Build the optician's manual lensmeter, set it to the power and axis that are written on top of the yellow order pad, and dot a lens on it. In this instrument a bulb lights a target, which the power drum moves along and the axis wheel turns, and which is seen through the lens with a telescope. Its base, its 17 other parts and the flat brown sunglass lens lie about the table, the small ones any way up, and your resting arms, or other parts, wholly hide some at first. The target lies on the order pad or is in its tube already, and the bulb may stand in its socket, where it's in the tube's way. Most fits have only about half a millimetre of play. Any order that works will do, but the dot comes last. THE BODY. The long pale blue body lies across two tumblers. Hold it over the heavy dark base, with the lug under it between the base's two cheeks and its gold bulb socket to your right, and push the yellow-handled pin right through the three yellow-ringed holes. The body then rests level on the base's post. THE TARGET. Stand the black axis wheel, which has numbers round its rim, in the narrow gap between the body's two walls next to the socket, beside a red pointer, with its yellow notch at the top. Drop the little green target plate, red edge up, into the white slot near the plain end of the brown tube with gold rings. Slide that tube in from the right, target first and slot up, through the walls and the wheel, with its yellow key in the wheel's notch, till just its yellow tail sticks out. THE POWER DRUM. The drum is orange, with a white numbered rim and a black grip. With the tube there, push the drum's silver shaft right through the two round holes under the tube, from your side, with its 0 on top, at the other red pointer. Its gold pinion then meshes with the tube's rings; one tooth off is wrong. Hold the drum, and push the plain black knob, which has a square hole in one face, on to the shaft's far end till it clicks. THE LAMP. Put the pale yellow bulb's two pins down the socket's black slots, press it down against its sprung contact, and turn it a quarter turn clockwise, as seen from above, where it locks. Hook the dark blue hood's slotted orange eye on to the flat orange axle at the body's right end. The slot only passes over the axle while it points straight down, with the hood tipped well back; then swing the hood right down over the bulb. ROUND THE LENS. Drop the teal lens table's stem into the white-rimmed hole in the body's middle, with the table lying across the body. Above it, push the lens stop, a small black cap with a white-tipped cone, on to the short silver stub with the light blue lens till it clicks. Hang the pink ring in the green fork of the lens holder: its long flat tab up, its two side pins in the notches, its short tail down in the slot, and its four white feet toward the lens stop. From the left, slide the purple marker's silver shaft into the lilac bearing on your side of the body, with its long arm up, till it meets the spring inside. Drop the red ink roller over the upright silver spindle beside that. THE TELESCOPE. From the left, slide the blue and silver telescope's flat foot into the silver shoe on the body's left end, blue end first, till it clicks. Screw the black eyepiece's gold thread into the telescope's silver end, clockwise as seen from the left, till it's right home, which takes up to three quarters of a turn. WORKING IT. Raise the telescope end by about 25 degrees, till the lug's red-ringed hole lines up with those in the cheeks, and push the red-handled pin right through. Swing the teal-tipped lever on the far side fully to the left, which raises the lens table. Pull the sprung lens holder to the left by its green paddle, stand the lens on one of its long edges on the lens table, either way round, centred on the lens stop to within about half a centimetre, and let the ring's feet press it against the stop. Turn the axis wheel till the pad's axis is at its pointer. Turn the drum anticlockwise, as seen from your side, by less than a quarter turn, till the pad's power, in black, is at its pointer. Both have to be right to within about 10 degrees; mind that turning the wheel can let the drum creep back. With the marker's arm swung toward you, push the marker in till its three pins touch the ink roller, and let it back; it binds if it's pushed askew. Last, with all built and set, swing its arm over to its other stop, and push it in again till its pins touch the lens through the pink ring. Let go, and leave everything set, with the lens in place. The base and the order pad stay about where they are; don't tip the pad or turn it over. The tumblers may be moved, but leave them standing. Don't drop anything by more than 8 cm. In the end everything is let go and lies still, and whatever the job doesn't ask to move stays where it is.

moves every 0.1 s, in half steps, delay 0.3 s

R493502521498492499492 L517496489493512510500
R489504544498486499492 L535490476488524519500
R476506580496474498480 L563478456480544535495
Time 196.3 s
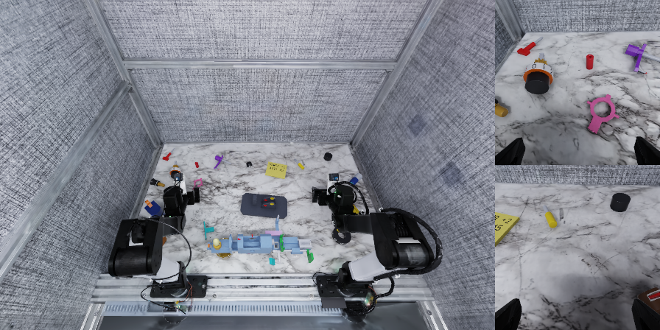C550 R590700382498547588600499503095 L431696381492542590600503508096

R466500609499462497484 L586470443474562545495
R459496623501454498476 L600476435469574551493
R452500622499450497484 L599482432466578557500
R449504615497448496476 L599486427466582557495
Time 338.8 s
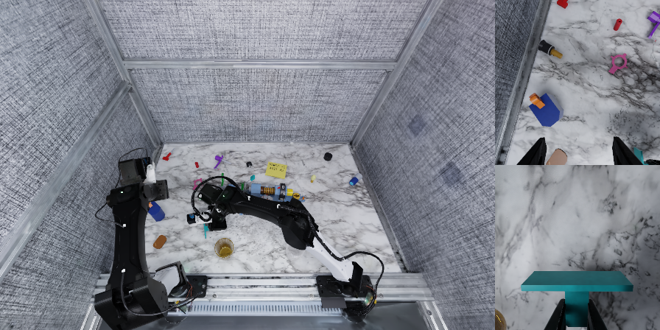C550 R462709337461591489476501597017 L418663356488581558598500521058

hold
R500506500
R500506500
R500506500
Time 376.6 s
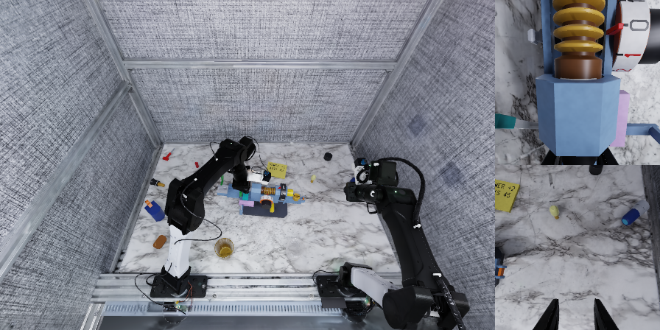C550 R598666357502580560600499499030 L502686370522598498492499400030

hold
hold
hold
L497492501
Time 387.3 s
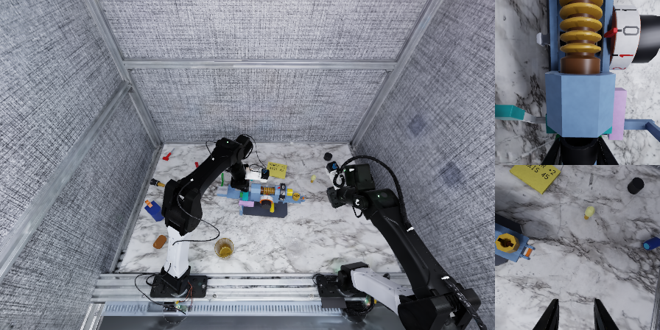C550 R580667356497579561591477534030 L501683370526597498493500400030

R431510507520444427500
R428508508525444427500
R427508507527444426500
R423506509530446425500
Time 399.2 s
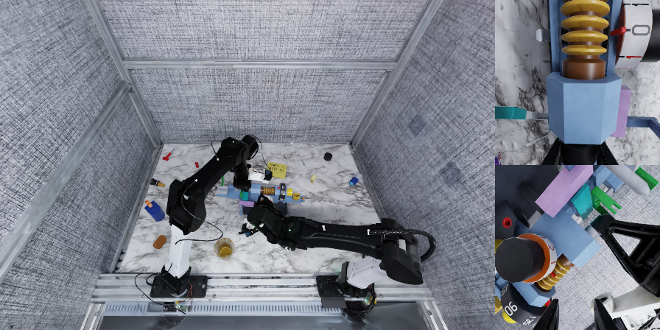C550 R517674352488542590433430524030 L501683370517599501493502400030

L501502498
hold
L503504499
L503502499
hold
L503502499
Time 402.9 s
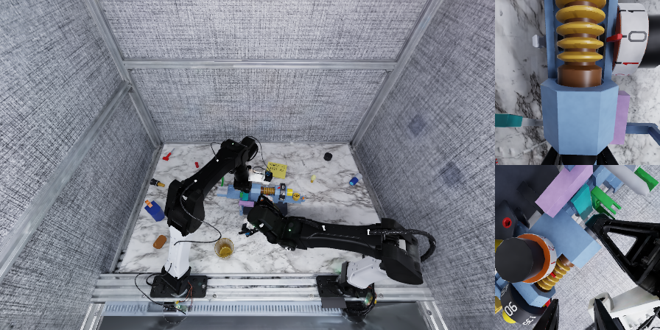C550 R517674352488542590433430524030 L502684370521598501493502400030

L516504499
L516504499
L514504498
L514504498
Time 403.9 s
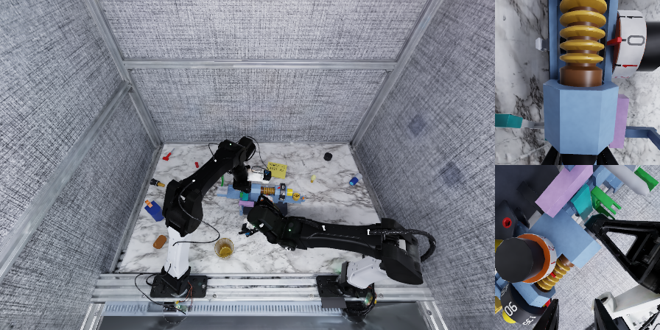C550 R517674352488542590433430524030 L503685370525597500495502400030

L504504500
L504504500
L504504500
L504504500
L504504500
L504504500
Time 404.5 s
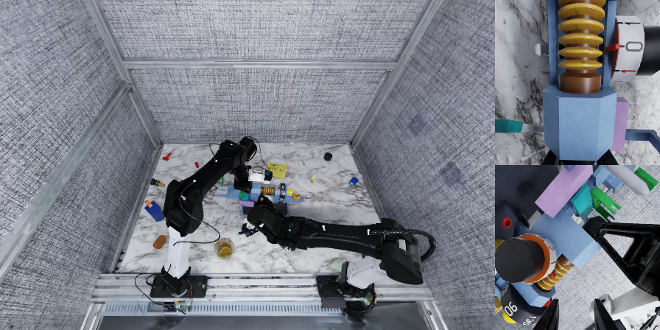C550 R517674352488542590433430524030 L504685369525597500494502400030

L504504500
L504504500
R523498503493510510500 L499500502
R546496506487520520500 L496498503
R579494508478536538500 L496498503500502500515
R605494507470548552500 L496498503500502500515
R614500501466554561500 L496498503500500500513
R616506498464558565500 L496488503
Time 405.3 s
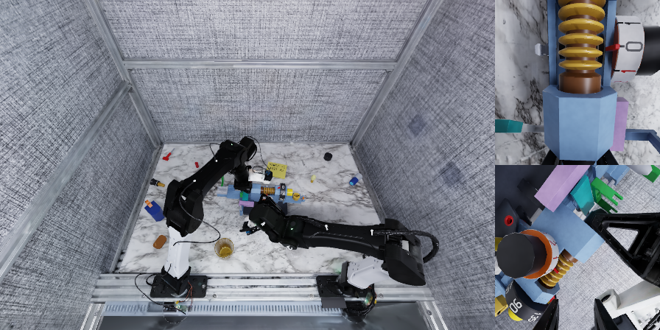C550 R520672353490544589439426529030 L504685370525597500494501400030

R614512494464558565500 L495474502
R610516492464560565500 L492466503
R606516492466560566500 L492460503
R602514490469560567500 L490456502
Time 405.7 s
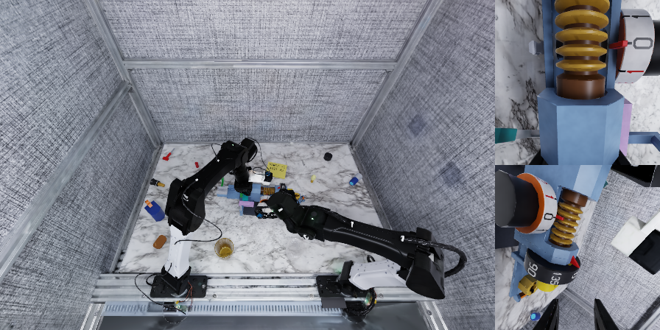C550 R538669356499553585476417551030 L504687370523597498494499400044

R597510492471562568500 L487456502
R591506489475562570500 L486458502
R586506491476562571500 L484460501
R582500493481560571500 L482462500
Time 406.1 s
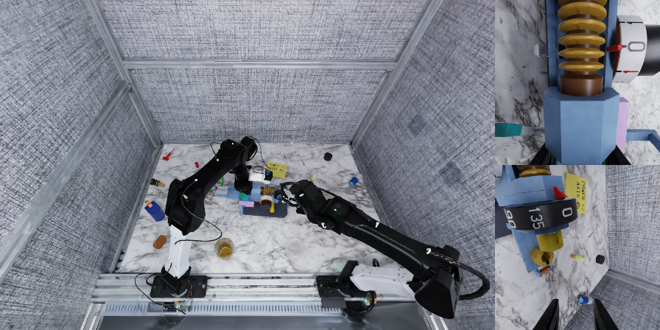C550 R557668357506563577522424561030 L504685370524597498494500400044

R579494496484560573500 L476454499
R573488498487560572500 L471444499
R570486500491560574500 L431444507504476488500
R567486501492558575500 L388454511507454479500
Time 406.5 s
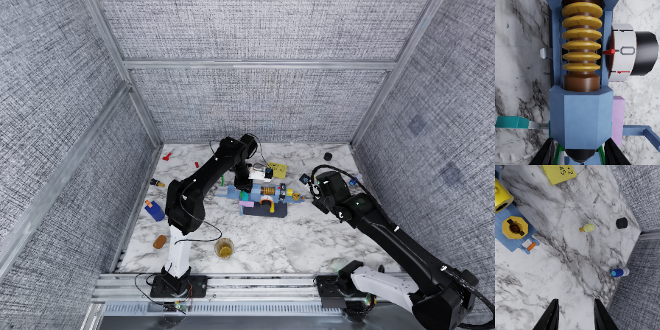C550 R575669357510573568566444550030 L504681370525597499493501400044

R567486501495558574500 L350468519511434470500
R564484502497558575500 L349458534525426461500
R529486504498536555500 L366466545534426457500
R499494506497516537500 L377484551536428458500
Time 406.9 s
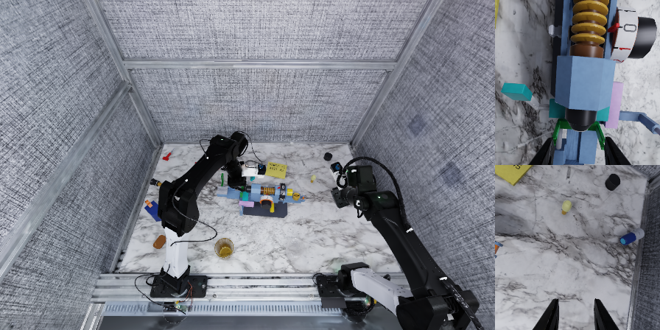C550 R592667357510578562594472520030 L495680370530595500506498400044

R477498506498498521500 L382506553535432459500
R479496505498496512500 L383516556538434461500
R486494506500496509500 L387526556541440465500
R487492507499496506500 L391528558543444469500
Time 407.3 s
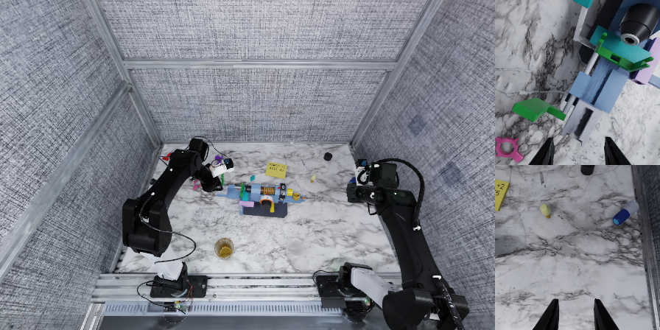C550 R600666357506580560600495497030 L471681373542588521545500410044

R490494506499496506500 L394532560546448472500
R494496503 L393532562547452475500
R496500500 L391534563548454478496
L386542562548456482500
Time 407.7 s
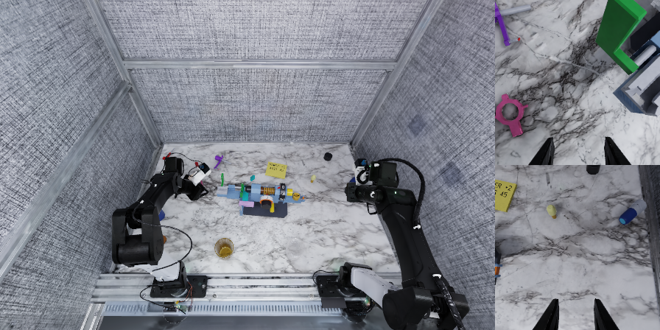C550 R599666357503580560600498498030 L453695376545579542572497430044

L420516550540468489500
L451480542535482498500
L474448541532492503500
L484450530525496504500
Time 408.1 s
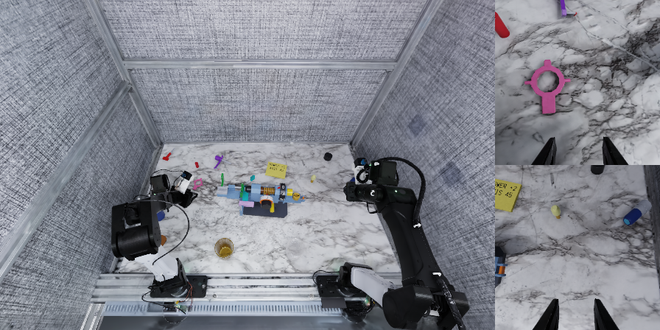C550 R598666358500580560600500499030 L437709379541568561586493450041

L486464518516496504500
L485470512513496505500
L486474509511498506500
L490478506509498505500
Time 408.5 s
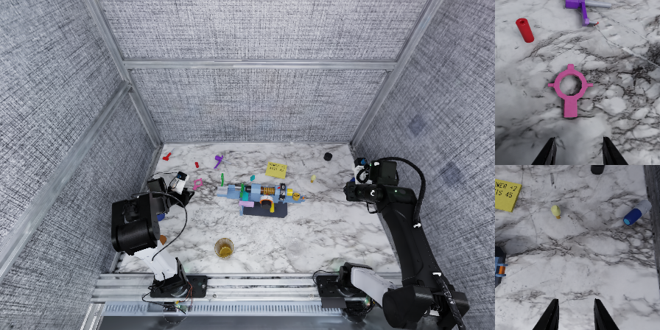C550 R598666358500580560600500499030 L434709383539561569588496454041

L495486502
L496496500
L495502497
L497506496
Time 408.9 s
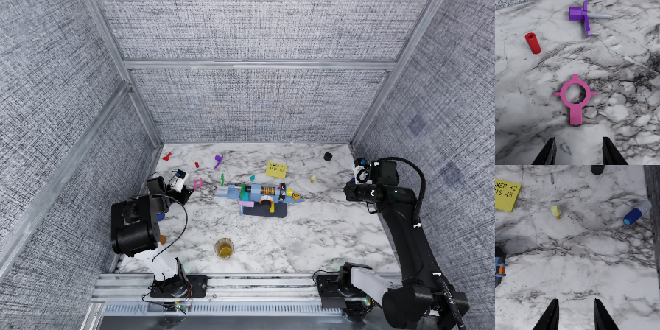C550 R598666358500580560600500499030 L433705385538558572589499454041

L497506496
L499504497
hold
hold
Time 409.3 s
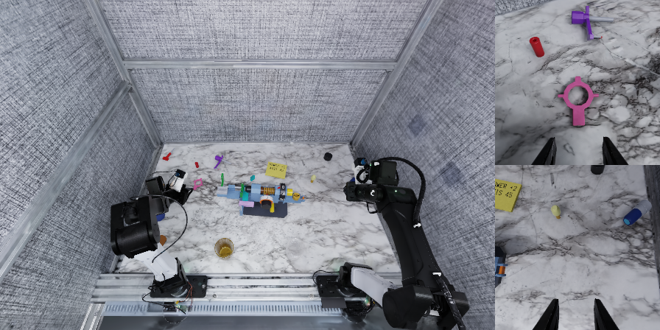C550 R598666358500580560600500499030 L433705385538557573589500454041

hold
L506518510
L511530522
L511532522
L511536526
L509528530
L507522531
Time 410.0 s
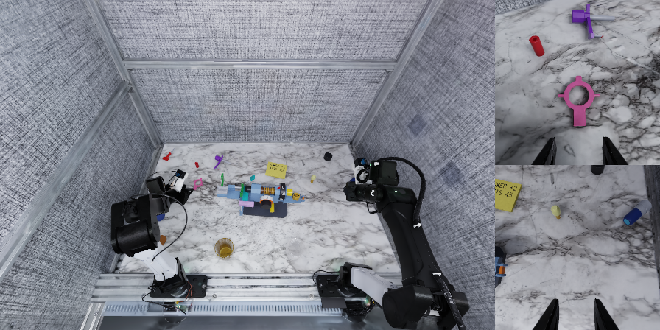C550 R598666358500580560600500499030 L433706386537558573589500454041

L505518530502498501495
L504512531504498502495
L503510533
L503508529
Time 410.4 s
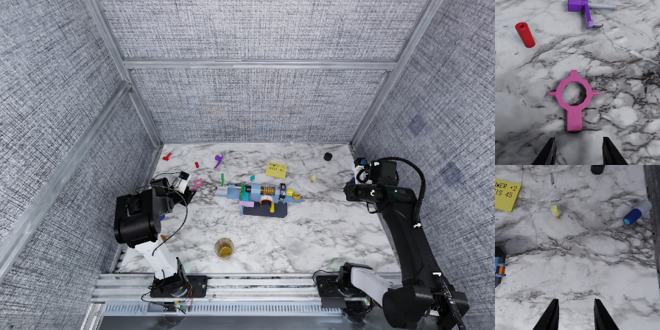C550 R598666358500580560600500499030 L435712387538559571589499454040

L502508526
L504508527
L505512530
L504510527
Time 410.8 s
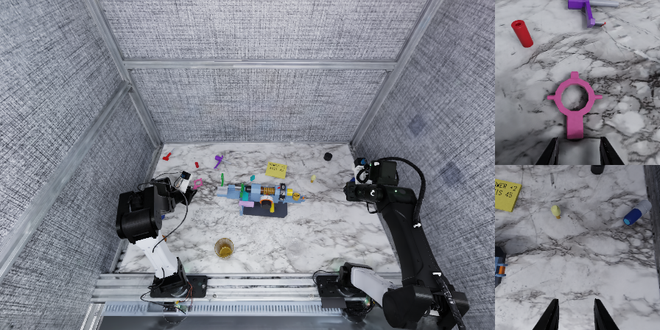C550 R598666358500580560600500499030 L436714389538559571589499454036

L501506523
L501500521
L501500519
L502500514
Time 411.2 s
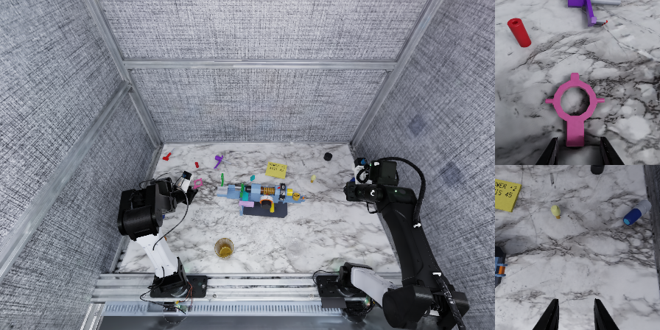C550 R598666358500580560600500499030 L436715390538559572589499454036

L501502507
hold
hold
hold
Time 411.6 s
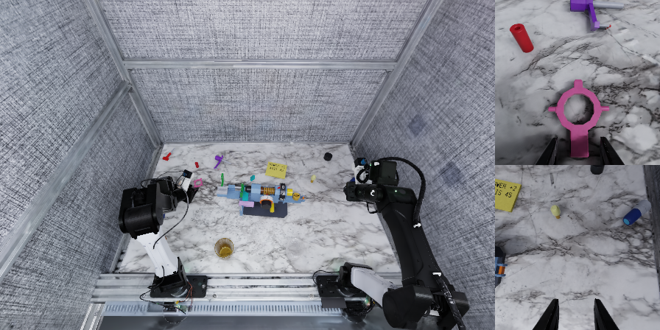C550 R598666358501580560600500499030 L436715392537558572589500454036

hold
L502500501
L504500502
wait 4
L500500500500500500470
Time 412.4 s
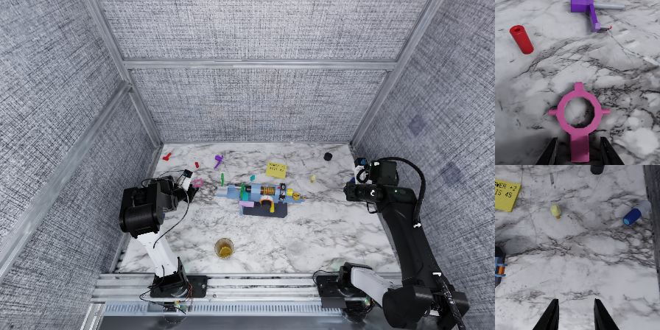C550 R598666358501580560600500499030 L437715393537558573589500454036

L500502500500500500470
L500500500500500500485
L500500500500500500492
L501500498500500500492
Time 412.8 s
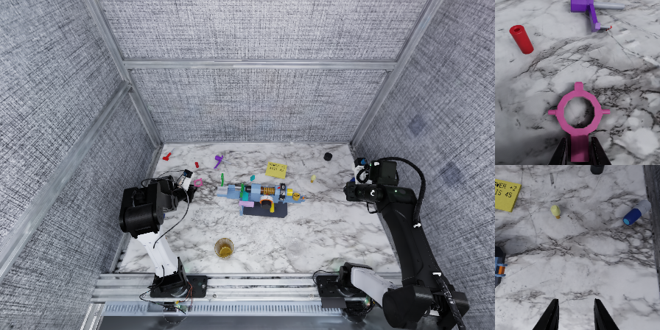C550 R598666358501580560600500499030 L437715393537558573589500455018

L501500498500500500492
L501486498
L499470497
L499446497
L499422497
L500432500
L500458496
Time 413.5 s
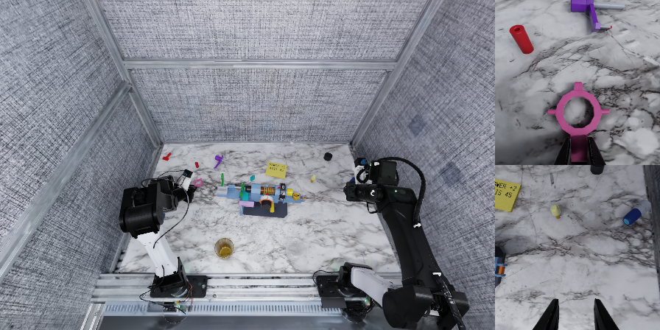C550 R598666358501580560600500499030 L437715393537558572589500455015

L504490488
L503500486494500499490
L503496490
L502494492
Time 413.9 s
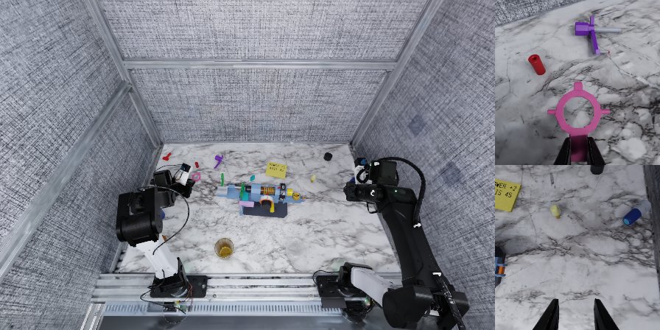C550 R598666358501580560600500499030 L436706394536556574589502455015

L501492494
L500492496
L502494496
hold
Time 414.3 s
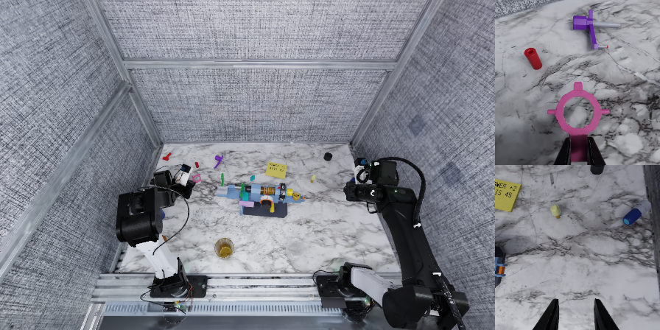C550 R598666358501580560600500499030 L436706393537558573589501455015

L502504496
L501504498
L501504498
L501504498
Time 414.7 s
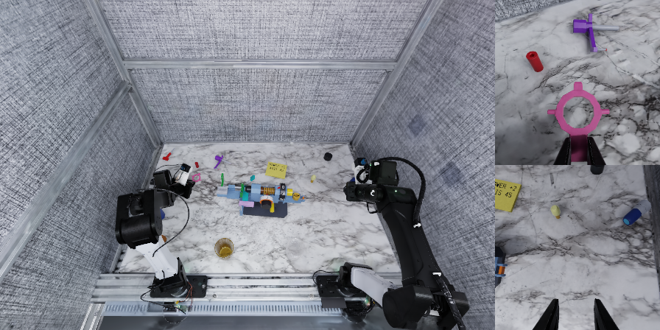C550 R598666358501580560600500499030 L436705393537558573589501455015

L501504498
L501504498
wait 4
L512486495491496486490
L526472489482492475490
L548446482465484455490
L565420480452478441490
L574406480440474433490
L578408471431470428490
L580422458421466427490
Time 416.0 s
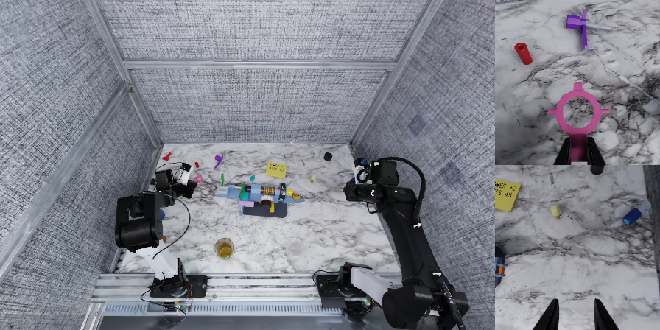C550 R598666358501580560600500499030 L441702391540561569590486460015

L580430450413464430490
L581428448411462433490
L579420449411462438490
L574422449412462445490
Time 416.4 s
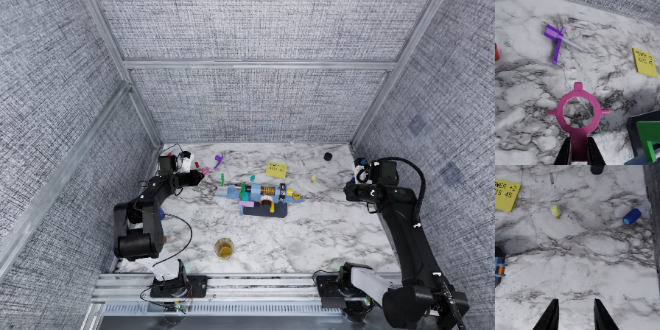C550 R598666358501580560600500499030 L452687390550564558585451480015

L569426450413462450490
L563438454418464459490
L557454455419468465490
L559462456412466465490
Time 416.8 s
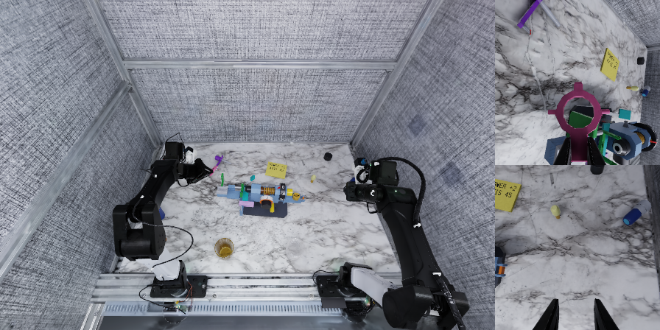C550 R598666358501580560600500499030 L464674386560567544569429516015

L564460455407462467490
L571464451399458470490
L574472449395456472490
L572492448390454477490
